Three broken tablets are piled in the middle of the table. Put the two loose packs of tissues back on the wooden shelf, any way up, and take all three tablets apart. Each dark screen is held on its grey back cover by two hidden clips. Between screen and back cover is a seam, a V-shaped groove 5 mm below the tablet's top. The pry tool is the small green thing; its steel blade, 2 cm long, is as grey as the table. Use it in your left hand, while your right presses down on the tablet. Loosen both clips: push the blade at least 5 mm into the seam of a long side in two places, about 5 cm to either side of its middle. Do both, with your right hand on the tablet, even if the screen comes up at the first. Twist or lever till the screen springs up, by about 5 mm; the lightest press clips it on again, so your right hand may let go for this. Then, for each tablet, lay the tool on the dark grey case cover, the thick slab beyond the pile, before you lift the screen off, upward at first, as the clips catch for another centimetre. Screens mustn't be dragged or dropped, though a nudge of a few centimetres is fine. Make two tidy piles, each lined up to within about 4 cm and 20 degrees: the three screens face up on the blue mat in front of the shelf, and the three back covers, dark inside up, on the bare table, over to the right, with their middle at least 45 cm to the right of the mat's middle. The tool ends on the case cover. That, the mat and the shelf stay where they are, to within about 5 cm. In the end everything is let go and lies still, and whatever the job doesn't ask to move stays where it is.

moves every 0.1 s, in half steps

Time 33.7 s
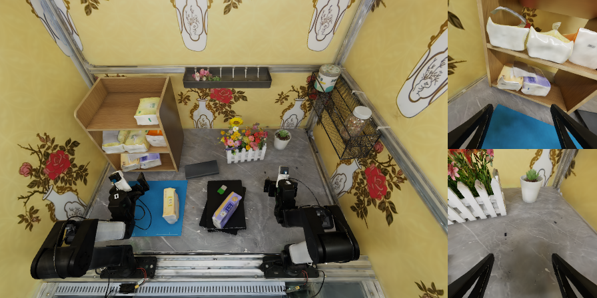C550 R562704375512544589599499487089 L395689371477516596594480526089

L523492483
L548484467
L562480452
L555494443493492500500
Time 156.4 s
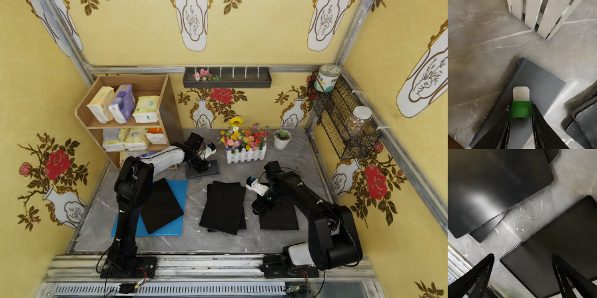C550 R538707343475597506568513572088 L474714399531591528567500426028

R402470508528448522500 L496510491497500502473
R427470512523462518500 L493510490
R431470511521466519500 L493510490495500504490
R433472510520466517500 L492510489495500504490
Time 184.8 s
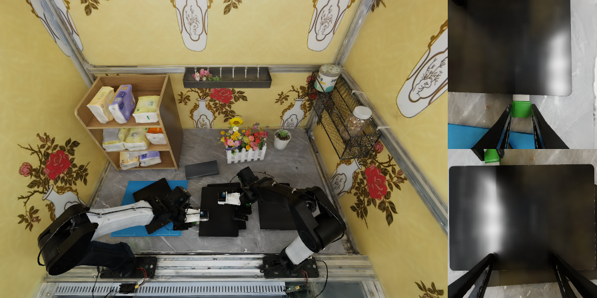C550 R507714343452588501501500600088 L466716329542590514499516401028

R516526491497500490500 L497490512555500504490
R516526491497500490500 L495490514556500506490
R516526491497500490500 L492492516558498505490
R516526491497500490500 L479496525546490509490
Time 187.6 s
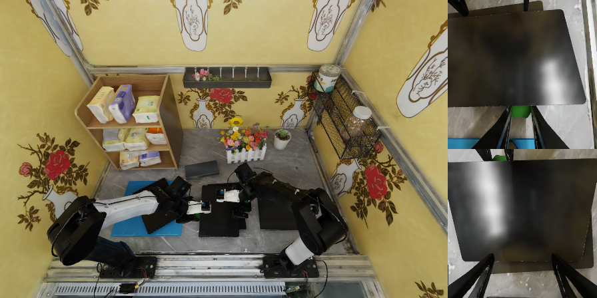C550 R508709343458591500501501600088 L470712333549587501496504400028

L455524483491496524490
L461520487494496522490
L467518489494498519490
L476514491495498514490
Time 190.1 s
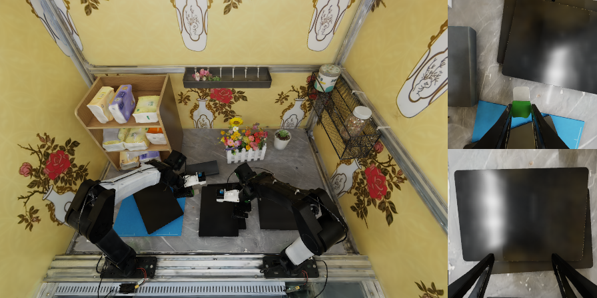C550 R507709343457590500502501600088 L462705360538592508523500403028

L525498591502460496490
L525500591500460497490
L523500589502460499490
L523500592502460499490
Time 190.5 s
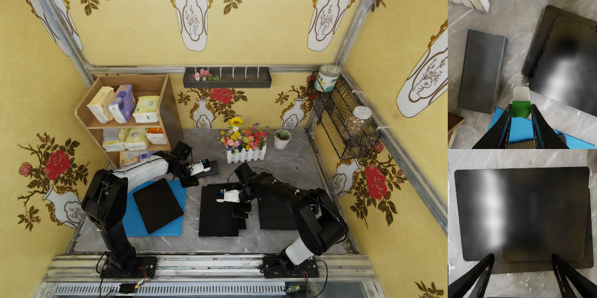C550 R508709343457590500502501600088 L466705374536592515540500408028

L523500592502460499490
L521500589502460499490
L520504585500460500490
L514506574499462498490
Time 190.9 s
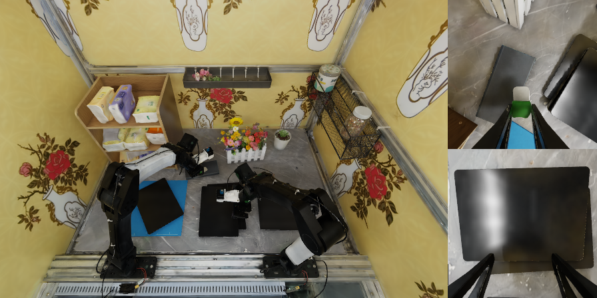C550 R508709343457590500502501600088 L471705388533591523555501417028

L512508563497466500490
L508508551497472500490
L504506536498478501490
L502514526498482501490
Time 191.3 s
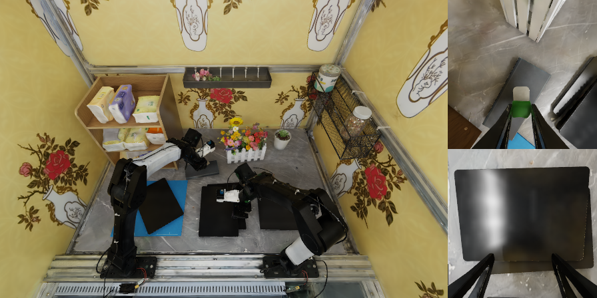C550 R508709343457590500502501600088 L473705396531591527565501424028

L501522519498486501490
L501526519498488501490
L503524518498492501490
L503520515502494499490
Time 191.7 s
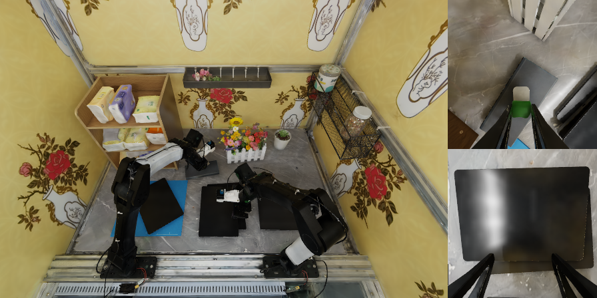C550 R508709343457590500502501600088 L473708397528592526568500427028

L502516513
L503518510
L502524509
L501524504
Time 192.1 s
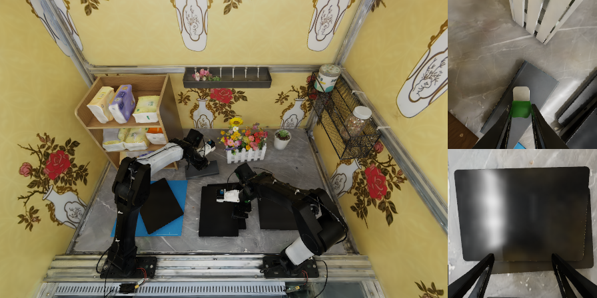C550 R508709343457590500502501600088 L473708399529592528568500427028

L498524501
L498522501498496501525
L498520501498496501525
L498520501498498501521
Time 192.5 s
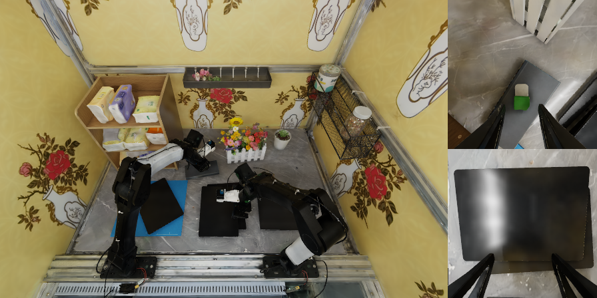C550 R508709343457591500502501600088 L473709399529592528569500427051

L498518501
L498516501
L498510501
L498506501
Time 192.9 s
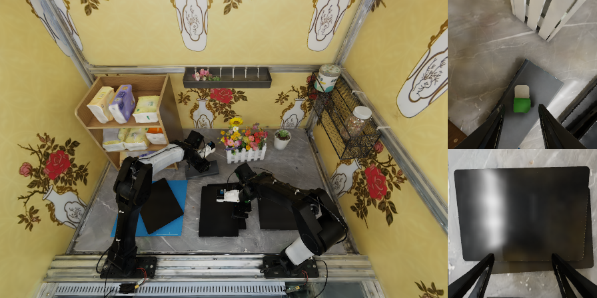C550 R508709343457591500502501600088 L473711399529592527569500428052

hold
hold
hold
hold
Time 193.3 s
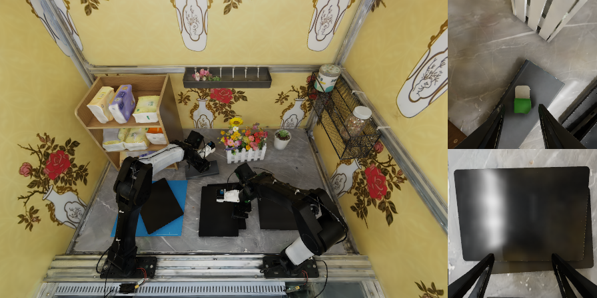C550 R508709343457591500502501600088 L473711399529592527569500428052

L499474496500500500483
L500448493500500500483
L497446472490492490491
L499442454483486480500
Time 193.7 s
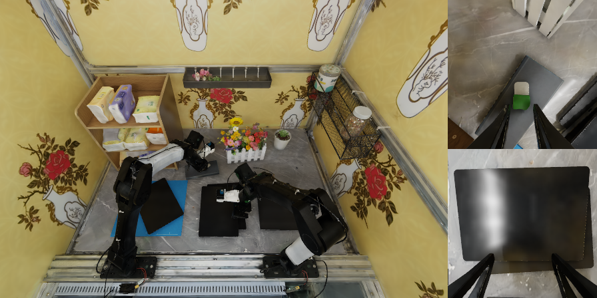C550 R508709343457591500502501600088 L472711397528593524571497430035

L497442435478480469500
L499444421473478463500
L504446418470476460500
L508448420471476457500
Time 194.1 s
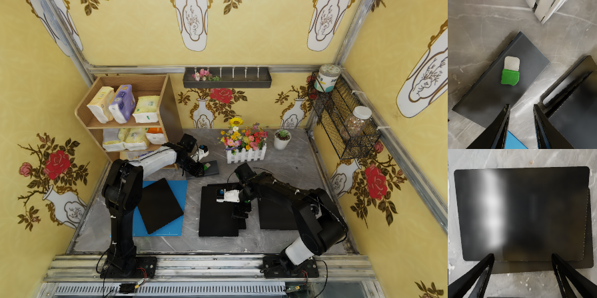C550 R508709343457591500502501600088 L469709385536592514578478441035

L512450422472476456500
L514450425474476455500
L517448428474478455500
L516446431474478455500
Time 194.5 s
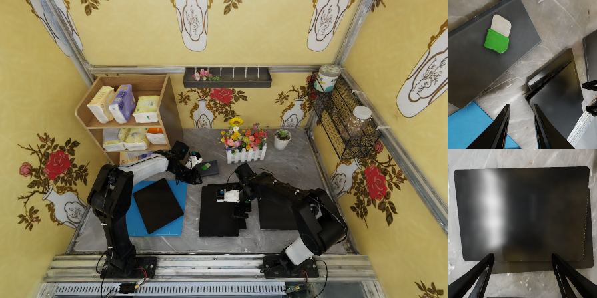C550 R508709343457591500502501600088 L467708372549587505580457458035

L516446431474478455500
L514448428474476455500
R502506499 L514448428473476453500
R503512498 L515448429475476452500
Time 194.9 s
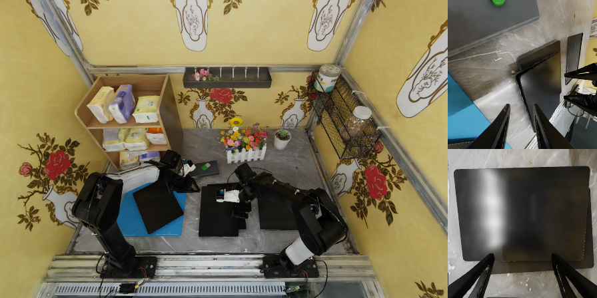C550 R508709343458591500502501600088 L466707360563578500576439478035

R503516498 L516448434476478453500
R503516498 L517450438476478453500
R501510502 L517450463484486462500
R500512503 L519468476492482469500
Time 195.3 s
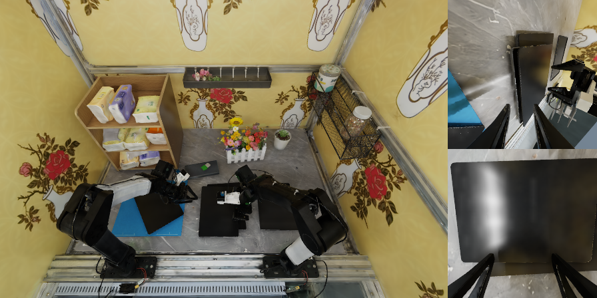C550 R508711342458591500502501600088 L465706350574568498568426497035

R500512503 L521482485497480475500
R501514502 L518488484499482478500
R501510502 L523486498503488483500
R501508502 L529480509508494484500
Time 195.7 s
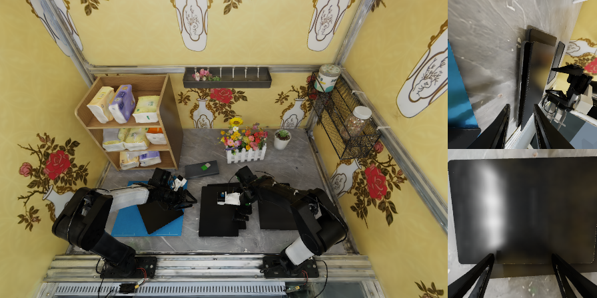C550 R508712341457590500502500600088 L465709347577564504563423508035

R500506503 L529476509511500487500
R501506502 L522484503509502488500
R501506502 L521490502507504492500
R501506502 L520496497505504494500
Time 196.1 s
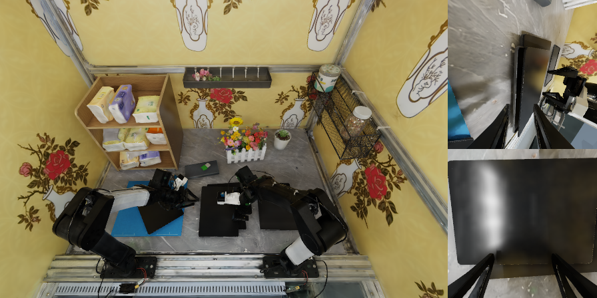C550 R508712342457590501502500600088 L467709349579561507561421507035

R501506502 L519500496504504495500
R503506500 L518502494504504495500
R503504500 L518502497504504495500
L515498497505504496500
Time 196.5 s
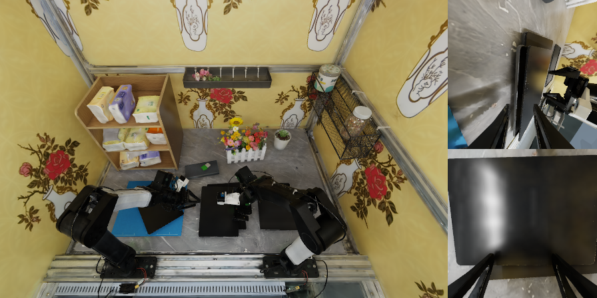C550 R508713342457590500502501600088 L468711348579561507560421508035

L513492498505506496500
L510488497505506496500
L510490497505506496500
L510490497505506496500
L510490497505506496500
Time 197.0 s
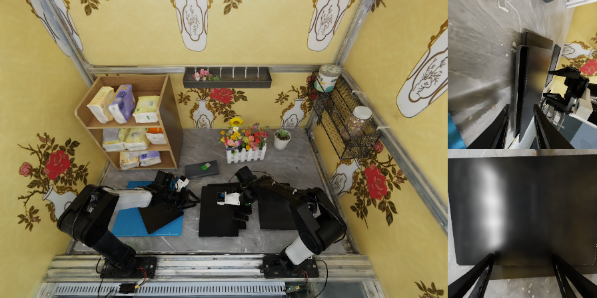C550 R508713342457591500502501600088 L469711349579561507560420508035

L510490497503504498500
L509490498503504498500
L507490500
L504490502
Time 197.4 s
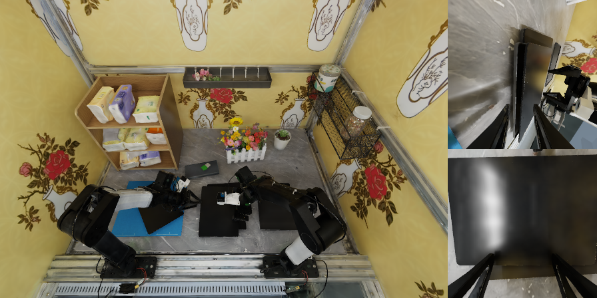C550 R508713342457591500501501600088 L469711348579560506560420507035

L504490502
L504490502
L502490503
L502492503
L502492503
L501494502
L500496500
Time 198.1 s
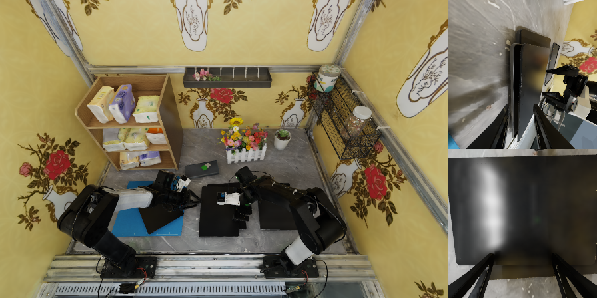C550 R508713342457591500501501600088 L470710348580560506559420505035

hold
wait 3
L505502494500502500500
L511502487500506500500
R502506499 L514502482500508500500
